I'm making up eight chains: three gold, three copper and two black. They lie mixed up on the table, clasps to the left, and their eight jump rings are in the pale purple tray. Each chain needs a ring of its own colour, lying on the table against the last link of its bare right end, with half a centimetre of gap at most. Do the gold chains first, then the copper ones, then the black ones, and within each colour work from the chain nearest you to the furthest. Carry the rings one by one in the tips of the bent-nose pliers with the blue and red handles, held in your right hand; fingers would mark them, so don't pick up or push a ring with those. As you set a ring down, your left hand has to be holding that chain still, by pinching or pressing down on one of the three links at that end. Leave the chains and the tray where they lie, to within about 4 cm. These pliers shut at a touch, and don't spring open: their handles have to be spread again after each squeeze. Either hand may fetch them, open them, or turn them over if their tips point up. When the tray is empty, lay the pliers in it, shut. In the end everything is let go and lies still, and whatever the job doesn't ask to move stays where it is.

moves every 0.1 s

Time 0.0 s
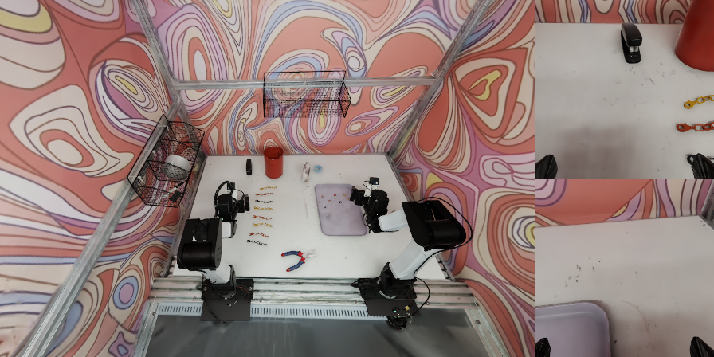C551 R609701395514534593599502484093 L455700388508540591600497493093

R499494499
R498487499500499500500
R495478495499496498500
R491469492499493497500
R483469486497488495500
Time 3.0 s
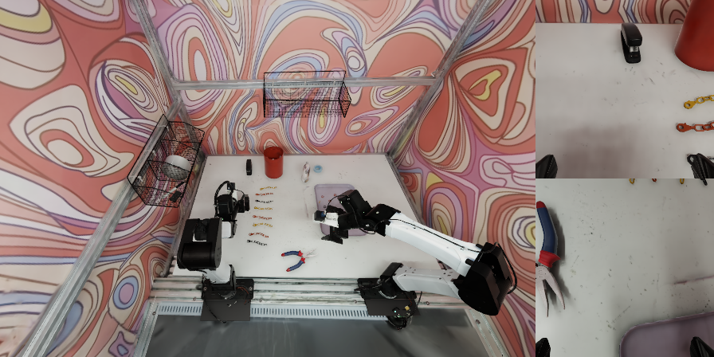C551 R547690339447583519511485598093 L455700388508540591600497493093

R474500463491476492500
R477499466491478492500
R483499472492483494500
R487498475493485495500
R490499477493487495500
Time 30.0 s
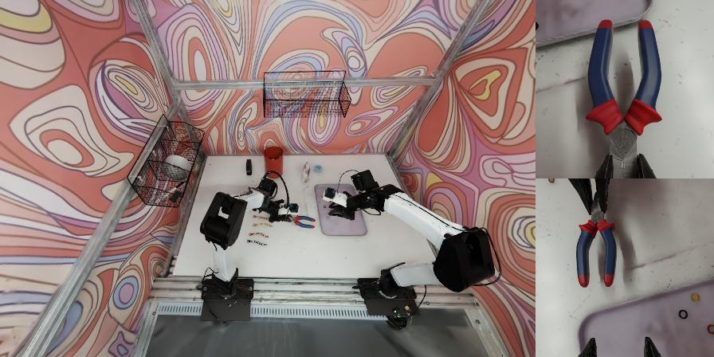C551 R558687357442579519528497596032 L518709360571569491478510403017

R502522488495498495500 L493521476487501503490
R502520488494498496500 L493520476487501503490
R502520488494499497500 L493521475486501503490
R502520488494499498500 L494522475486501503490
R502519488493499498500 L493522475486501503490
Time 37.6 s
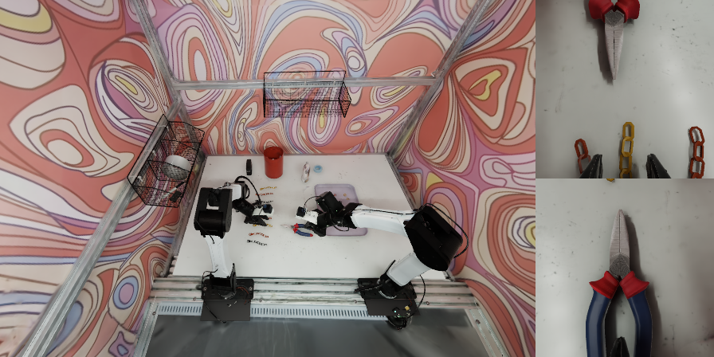C551 R534709349445582514526500597000 L490714359568570481474499403031

R500514499
R501513498
R501512498
R501511498
R501512497
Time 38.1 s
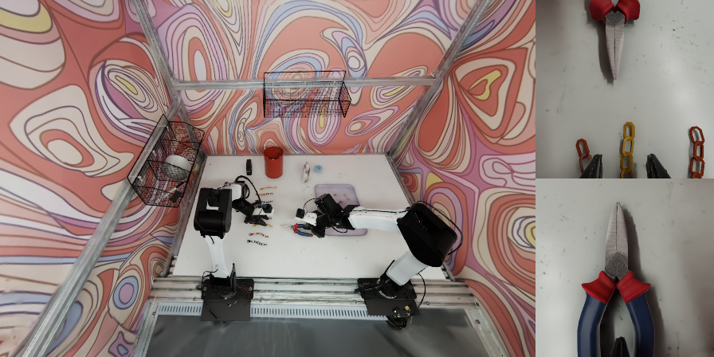C551 R534713350445582515526500597000 L490713359569570481474500403031

R502512497
R501509497
R501506498
R501504497
R502504497
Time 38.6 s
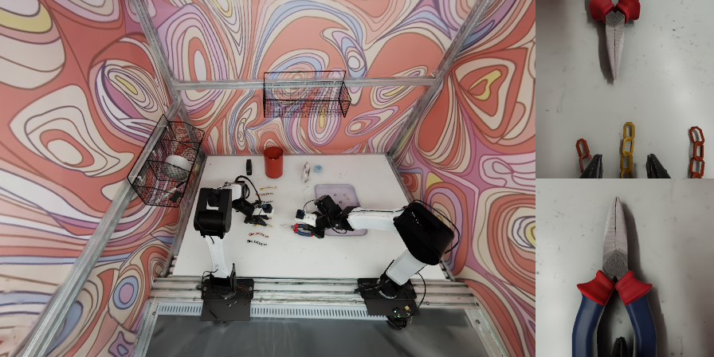C551 R533715350445582515526500597000 L490713359569570481474499403031

R502504496
R503504496
R502503496
R501502498
hold
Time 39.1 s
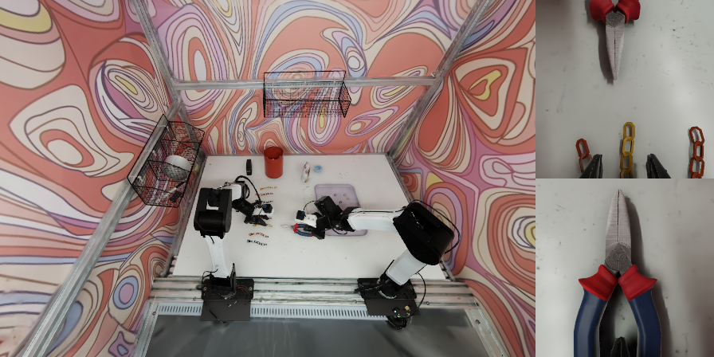C551 R534716349445582515526500597000 L490713359569570481474499403031

hold
R500500499500500500540
R500500499500500500540
R500500499500500500530
R500500499500500500507
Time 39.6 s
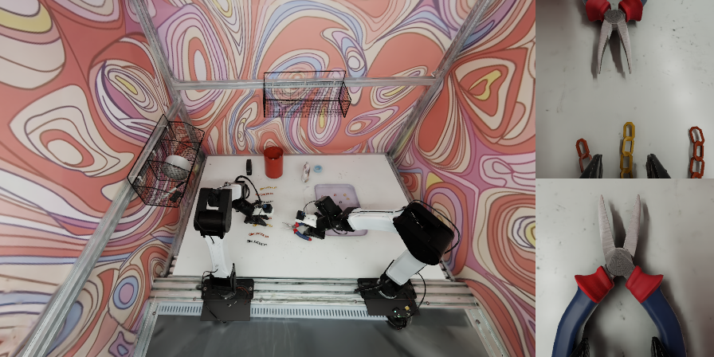C551 R534716349445582515526500597041 L490713359569570481474499403031

hold
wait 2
R500500499500500499494
R500499500500500499494
R498486502503500502489
R497473504505500504491
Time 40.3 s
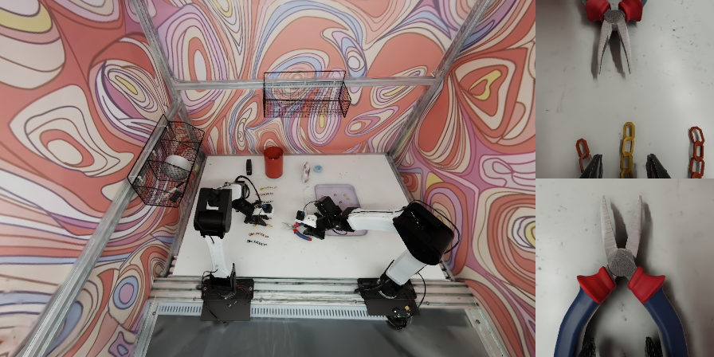C551 R534715349445582515526500597031 L490713359569570481474499403031

R497463504505500504494
R497457504504500503500
R495467501502504501500
R494478497500507500500
R494490492498511499505
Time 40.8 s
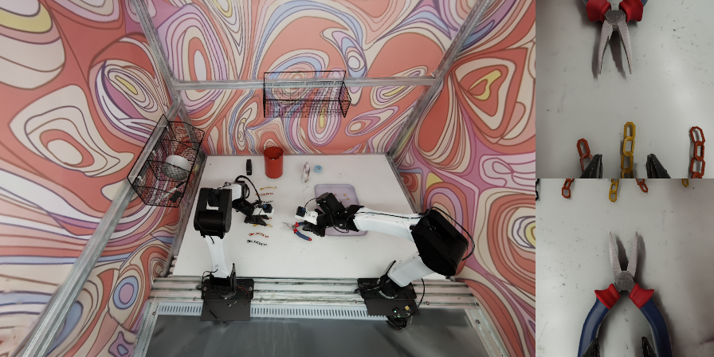C551 R532705348443580518528498596029 L490713359569570481474500403031

R495494493498514498505
R495495494499516498507
R496496495499517499500
R495496494499520498506
R493495493500524498500
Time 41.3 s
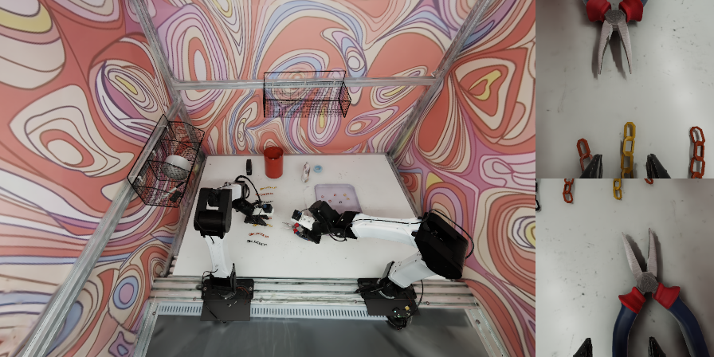C551 R528706342449583524543500590038 L490713359569570481474500403031

R495496498501519499500
R500497505501514500500
R505502512502508501500
R505507512503504501500
R504512511503502501500
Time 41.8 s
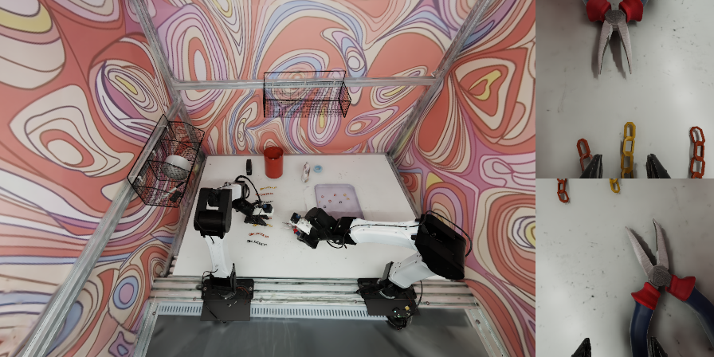C551 R528709340452584527551501586039 L490713359569570481474500403031

R501513511503501501500
R499511510503501501500
R498508510503501502500
R498504510503501502500
R498503510503501502500
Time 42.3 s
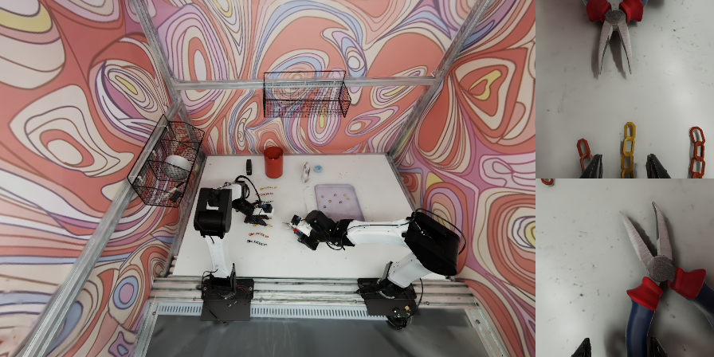C551 R528714340453584528552501585039 L490713359569570481474500403031

R498504509503500501500
R499506509503500501500
R499508508503500501500
R499505508503501501500
R499501508503500501500
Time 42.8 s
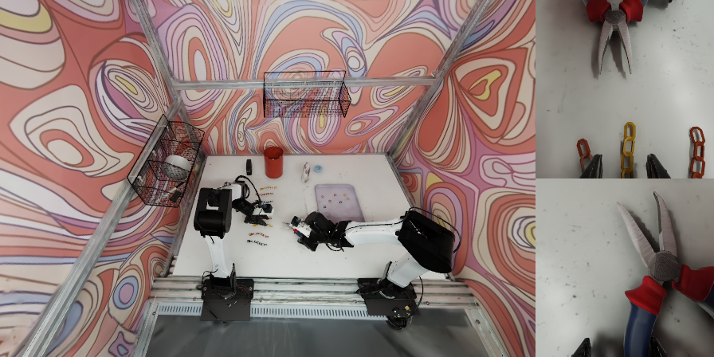C551 R528717340453584528552501585039 L490713359569570481474500403031

R498497509503500501500
R499497508503500501500
R499497508503500501500
R499497508503500501500
R499498507
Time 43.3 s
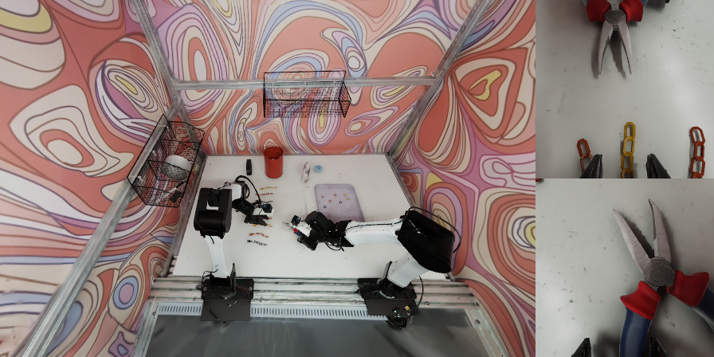C551 R528716341452583529553501585039 L490713359569570481474500403031

R499499504
R499500502
R500499501
R500499501
hold
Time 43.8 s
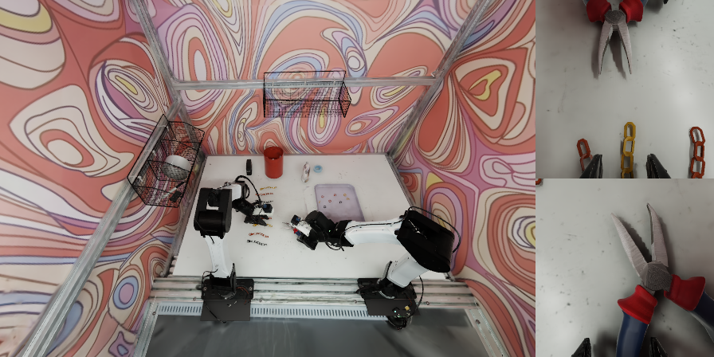C551 R528716342451582530552500585039 L490713359569570481474500403031

R500500500500501500492
R500500500500501500492
R500500500500501500484
R500500500500501500484
R500500500500500500484
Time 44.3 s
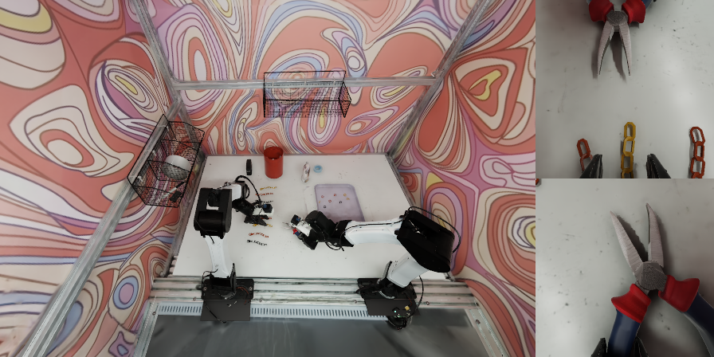C551 R528716342452582530552499585018 L490713359569570481474500403031

R499500500500500500487
R499499500500500500489
R499500499500500500493
R500500500500500500493
R498487502502500504493
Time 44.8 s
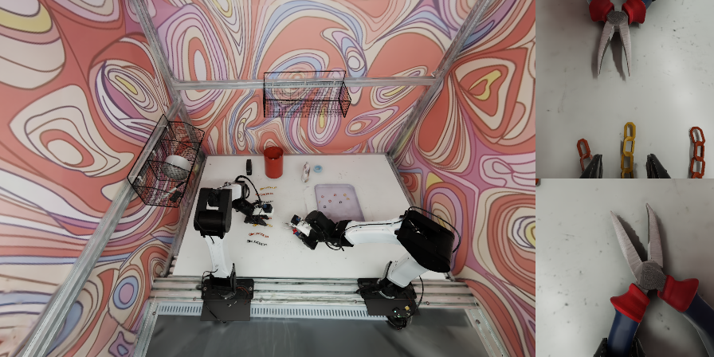C551 R528716342452582530552499585016 L490713359569570481474500403031

R496475504505500507490
R495463503505500507490
R495453502504500507490
R502454505503502505490
R507457509502503503490
